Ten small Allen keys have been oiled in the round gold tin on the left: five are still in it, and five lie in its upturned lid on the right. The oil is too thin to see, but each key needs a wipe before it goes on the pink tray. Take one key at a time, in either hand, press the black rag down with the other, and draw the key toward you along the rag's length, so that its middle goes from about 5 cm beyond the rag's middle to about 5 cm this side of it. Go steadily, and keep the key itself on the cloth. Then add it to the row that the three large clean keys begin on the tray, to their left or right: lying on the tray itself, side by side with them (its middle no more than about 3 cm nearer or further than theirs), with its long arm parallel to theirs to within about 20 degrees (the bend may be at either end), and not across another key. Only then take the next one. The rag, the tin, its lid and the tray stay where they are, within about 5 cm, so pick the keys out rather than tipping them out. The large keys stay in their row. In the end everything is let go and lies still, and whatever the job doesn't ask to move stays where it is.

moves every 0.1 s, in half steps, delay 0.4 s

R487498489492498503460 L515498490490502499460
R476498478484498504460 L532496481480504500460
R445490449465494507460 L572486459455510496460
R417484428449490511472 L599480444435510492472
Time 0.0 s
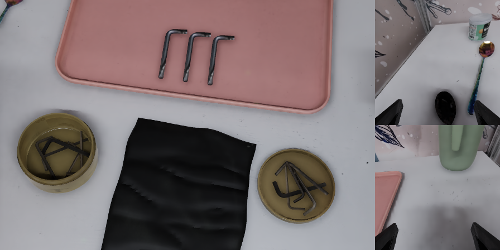C564 R580653351509537593599508487089 L415658346472534590596517523089

R394486398427488511480 L624488416408508485481
R385504370406488507494 L631514383382504481495
R386528344387490497500 L629538355365500477500
R395538325378490488500 L637534340359498471500
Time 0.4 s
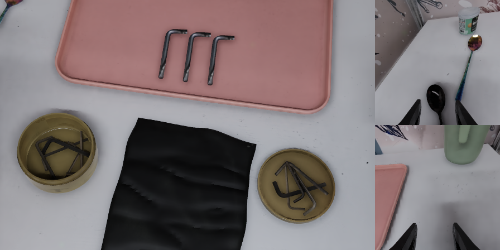C564 R574652347504545589599510491035 L424655343479544588597518515034

R415536329385492479500 L616526346373492470500
R438530339397494474500 L587520357391486474500
R472522372421498477500 L533522382422484485500
R491512402444500481500 L502518415449486495500
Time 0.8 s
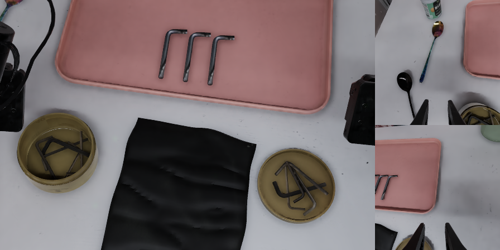C564 R550646336488571569599514502023 L446650337493574567600510500022

R508504437467504487500 L493508446472490501500
R510498461479504492500 L495502470484494502500
R508496475487502495500 L498498484492496501500
R505496485492502497500 L499496490494498501500
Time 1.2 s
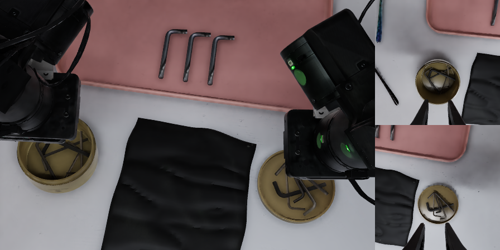C564 R535651317491595531600507505023 L462652321504596528600496499022

R503494490496502496500 L499496494
R501494492
R501496494
R502498496
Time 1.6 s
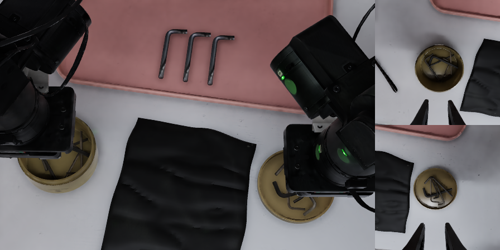C564 R536652312495597522600505504023 L461653316503598520600496503022

hold
hold
hold
hold
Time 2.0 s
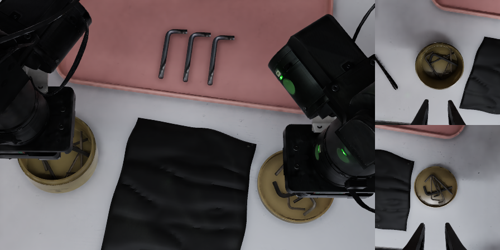C564 R536651311495598521600504503023 L461652315503598518600496503022

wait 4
R480516520496502518477 L504510504497482508493
R457532534490504537477 L508520503492464517493
R416562562483510572492 L513538505479434532500
R384582584479514598500 L508552499468408543500
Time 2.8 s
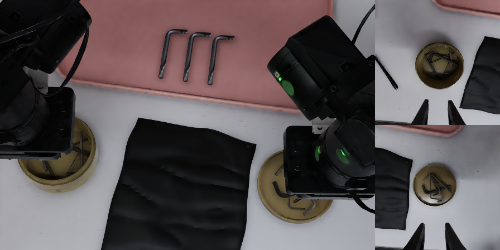C564 R536651311496598520600503503023 L461652315503598518600497503022

R383576574483510598500 L500548496468408543500
R391554559490508587500 L486538483468416539500
R419514538500502564500 L475510472479444528500
R442492522506500544500 L473494472486466519500
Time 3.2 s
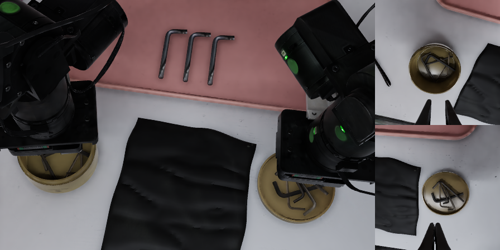C564 R531657317481597515598520495000 L466656318493599512598504520016

R469488509504498526500 L475490470491482513500
R484496500502498516500 L478492478493488509500
R491500495499498512500 L482492482493492507500
R495502492497498510500 L482494484493494507500
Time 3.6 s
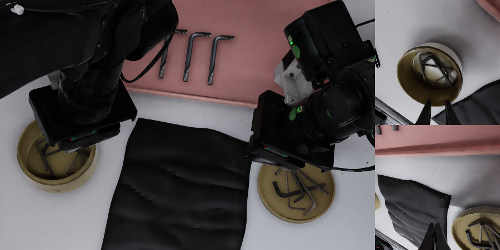C564 R519667326450586511585551486000 L468664320478597494584522550016

R497502492497498506500 L487494485495496507500
R500500496 L491496491
L493498495
L496498498
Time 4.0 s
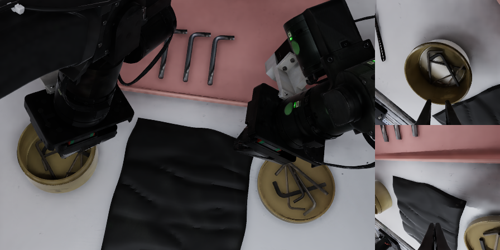C564 R516666327444582513581557488000 L467663318475596491580525554016

hold
hold
hold
R502506500 L492510505
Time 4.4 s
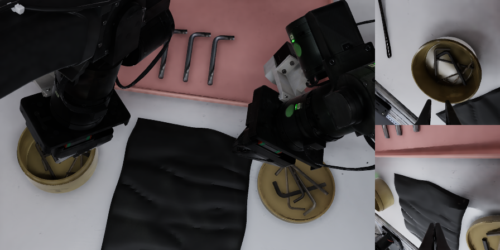C564 R516666326442581511580559487000 L465662316473596489579528555016

R502510500 L485518508502500498500
R502520498502502500500 L471538513504500496500
R502530500 L464550522507500493500
R502536500 L472550523509502491500
R501536506502504500500 L486546523513504491500
R499532508 L498534522513506491500
R499528508 L502526520511506493500
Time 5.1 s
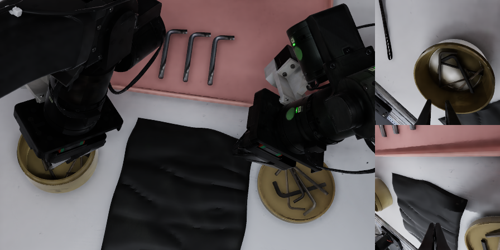C564 R516668325442581511580559487000 L462666315472595486577531555016

R499520508 L504512520511504493500
R499516508 L502506518510504495500
R501516508 L501502514508504495500
R503514506 L499498514506504497500
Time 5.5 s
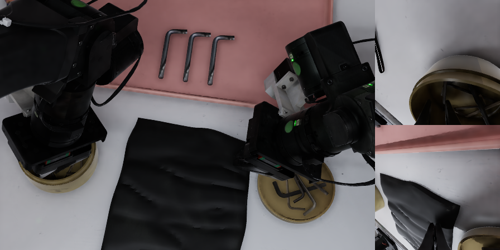C564 R516673325442581512580559487000 L458674316474596487578529556016

R502514504 L499498512506504497500
R504514504 L499496510506502497500
R504514504 L499496510
R504514504 L499498506
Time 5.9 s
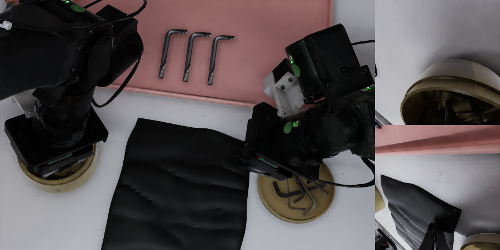C564 R516673325441580512579560487000 L459675317475596489578527556016

R502512504
R502510502
R504510502
R504508504
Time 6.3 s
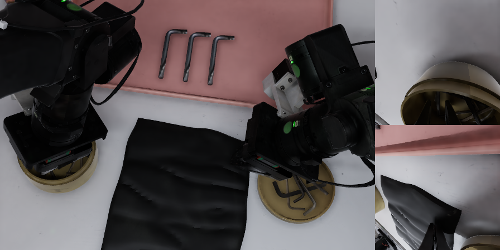C564 R516674325441580512579561487000 L458675318476597491579525556016

R504508504
R504508504
R504508504
R504508504
R504508504
R504508504
R504508502
R504508502
R504508502
R504508504 L500502498
R504508502 L500504498
R504508504 L500506498
R504508502 L500508500
R504508504 L500508502
R504508502 L500506502
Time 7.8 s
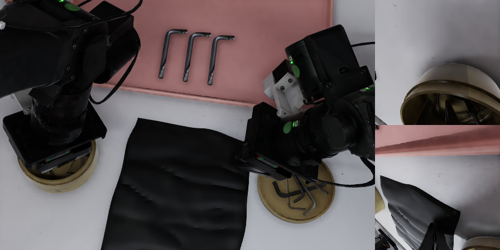C564 R516674325441579512578561486000 L458675318476597491579525556016

R504508504 L500506502
R504508504 L500506502
R504508504 L500506502
R504508502 L500506502
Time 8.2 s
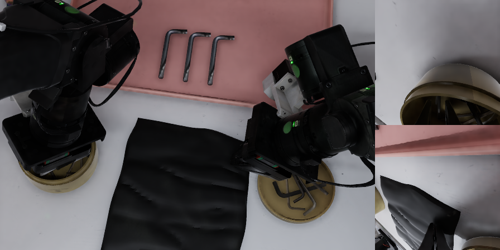C564 R516674325441579512578561486000 L458676318476597491579525556016

R504508502 L500506502
R504508502 L500506502
R504508504 L500504502
R504508504 L500504502
R504508504 L500504502
R504508502 L500504502
R504508502 L500504502
R506508503 L500504502
R506508503 L500504502
R504508504 L500504502500500500484
R504508502 L500504502500500500484
R504508502
R504508502 L502502498
R504508502 L504504500
R504508502 L504502500
R506508503 L504498502
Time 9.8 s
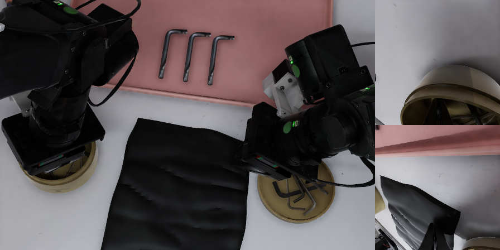C564 R516674325440579512578561486000 L458676318476597492579525556003

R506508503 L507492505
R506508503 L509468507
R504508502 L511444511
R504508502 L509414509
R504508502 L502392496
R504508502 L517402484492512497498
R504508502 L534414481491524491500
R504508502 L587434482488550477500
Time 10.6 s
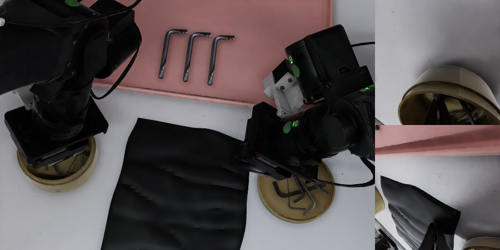C564 R516674325440579512578561486000 L459673321477597494579522557003

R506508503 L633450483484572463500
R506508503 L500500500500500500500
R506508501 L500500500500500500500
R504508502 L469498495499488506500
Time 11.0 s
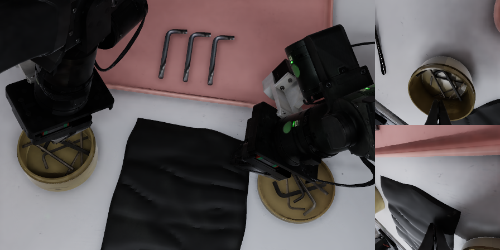C564 R516674325440579512578561486000 L463664323480598495583520553000

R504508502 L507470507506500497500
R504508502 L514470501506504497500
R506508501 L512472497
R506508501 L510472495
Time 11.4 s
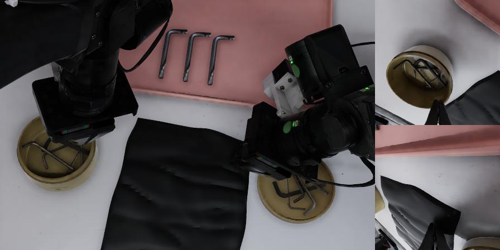C564 R516674325440579512578561486000 L469664323485599494589516542000

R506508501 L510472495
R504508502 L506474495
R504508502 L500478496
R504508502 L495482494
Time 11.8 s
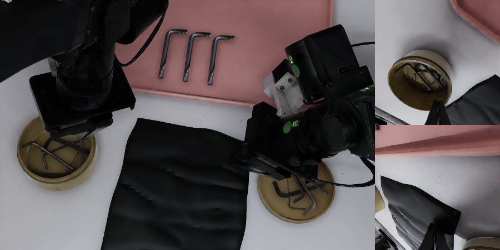C564 R516674325440579512578561486000 L470664324486599496589515543000

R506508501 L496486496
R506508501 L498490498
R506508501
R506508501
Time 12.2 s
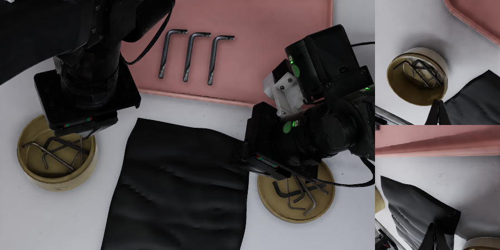C564 R516674325440579512578561486000 L471662324486599497590514541000

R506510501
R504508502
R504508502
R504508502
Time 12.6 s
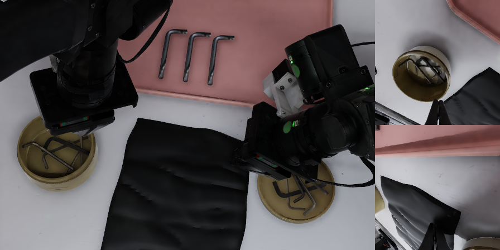C564 R516674325440579512578561486000 L471660324486599497590514541000

R506508501
R506508501
R506508501
R506508501 L498502496502486500516
R506508501 L495502492506474499516
R504508502 L488504481512448501513
R504508502 L481508472516428500500
R504508502 L481510470518418502500
R506508501 L483512473518416504500
R506508501 L490512483515436505500
R506508501 L493512489508456503500
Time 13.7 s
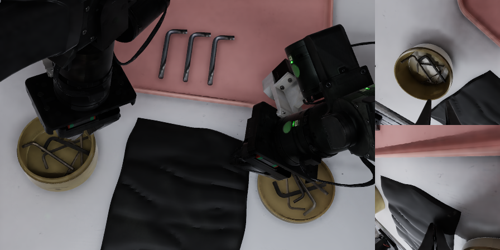C564 R516674325440579512578561486000 L470660322486599498583513554015

R506510501 L493512495504474504500
R506508501 L493512495502486502500
R506508501 L493510495500492502500
R504508502 L493510493
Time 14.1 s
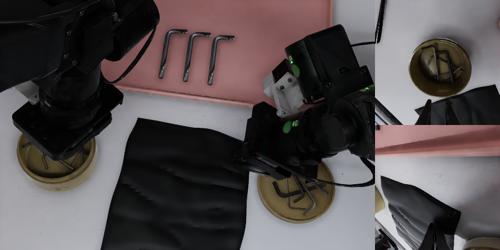C564 R516674325440579512578561486000 L467660319485599501559508580015

R504508500 L495510494
R504508502 L495508494
R506508501 L498506496
R506508501
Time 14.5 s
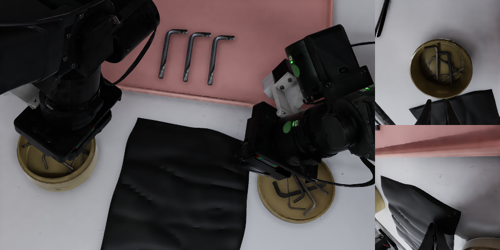C564 R516674325440579512578561486000 L467660320485599502553506585015

R506508501
R506508501
R506510501
R506508501
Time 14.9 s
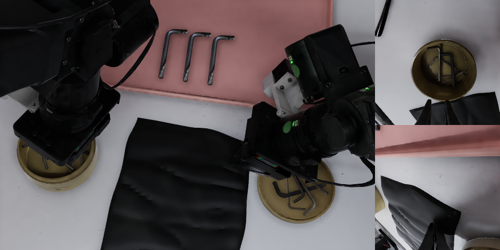C564 R516674325440579512578561486000 L467661319484599502552507585015

R506508501
R506508501 L492512505
R504508500 L485526510
R506510499 L475546514
R506508501 L468560523500500496500
R506508501 L472560525
R506508501 L482554524
R506508499 L498548516
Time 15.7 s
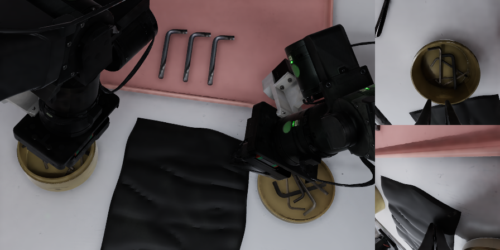C564 R516674325440579512578561487000 L466663319484599501552508585015

R506508501 L499548510
R506508499 L497544506
R506508499 L496538504
R506510499 L496528504
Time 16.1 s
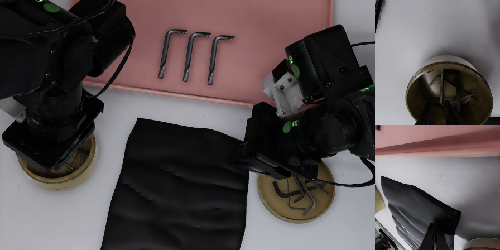C564 R515674326440579512578561487000 L462670321485599502551506586015

R506510499 L496524502494500501500
R506510501 L494522501494500501500
R506508501 L494522499492502503500
R506508501 L494520499492502503500
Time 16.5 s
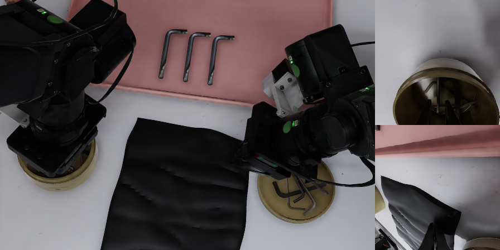C564 R515674326440579513578561487000 L462674321486599504551504586015

R506508499 L494520499492500503500
R506508499 L494514501
R506508499 L498506502
R506508501 L498504502
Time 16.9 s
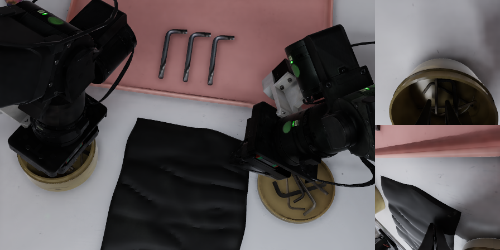C564 R515674326440579513578561487000 L462674322486599504552504586015

R506510501 L500504500
R506508501 L500504500
R506508501 L500504500
R506508501 L500504500
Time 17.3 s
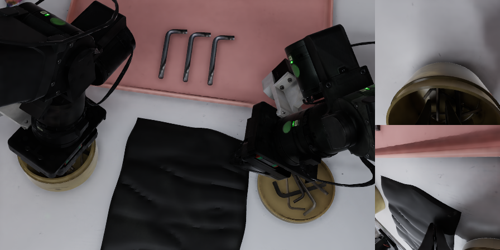C564 R515674326440579513578561487000 L462676321485599502552506585015

R506508499 L500504500
R506508499 L500504500
R506508499
R506510501
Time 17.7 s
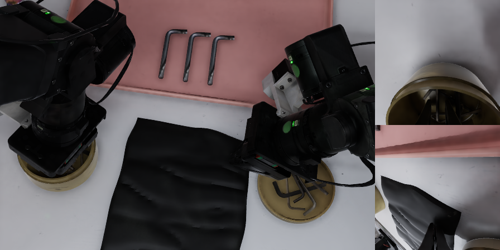C564 R515674326440579513578561487000 L462676321485599501552507585015

R506508501
R506508499 L500504500500500500484
R506508499 L500504500500500500484
R506508499 L497504494498500500495
R506508501 L497502494
R506510501 L497502494
R506508501 L497502494
R506508501 L499498494
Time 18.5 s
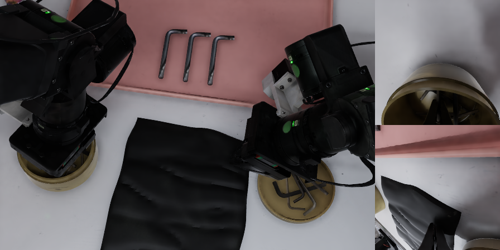C564 R515674326440579513578561487000 L462676322485599502552506585003

R506508501 L504492496
R506508501 L508468497
R506508501 L512446499
R506508501 L512414499
R506508499 L514388503
R506508499 L526396499503516494498
R506508501 L540408494503530490498
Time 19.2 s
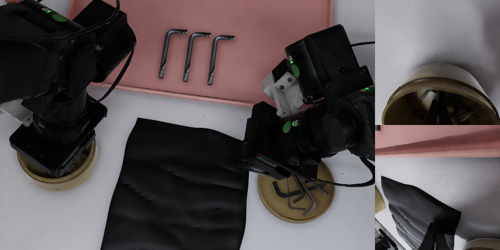C564 R515674326440579513578561487000 L462676322485599500551508585003

R508510501499502494500 L579430490500566480498
R508508501499502494500 L618442493499596470498
R506508499 L652458495492624463498
R506508499 L666476496484640463498
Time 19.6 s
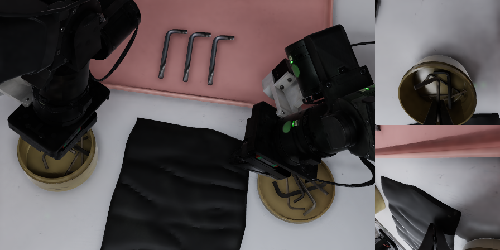C564 R515674326440579513578561487000 L463667323484599499553510584003

R508510501499502494500 L656504495479636468498
R508508501 L638520489477628472498
R508508501 L593512483482594480498
R508508501 L561498484488566483498
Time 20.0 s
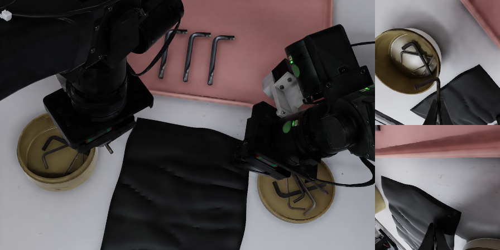C564 R515674326440579513578561487000 L480662322496600499585504553003

R508508501 L533476485495538488498
R508508501 L524462494501522490498
R506510499 L522462496503514490498
R506510499 L520466496505510491498
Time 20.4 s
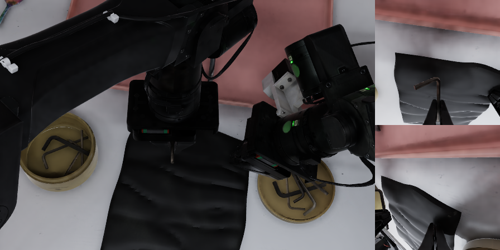C564 R515674326440579513578561487000 L499671321502599487600498500003

R508510501499502494500 L520468496505506491498
R508510501499502494500 L520468496505506491498
R508510501499502494500 L518468498505504493498
R508508499 L514472501505502493498
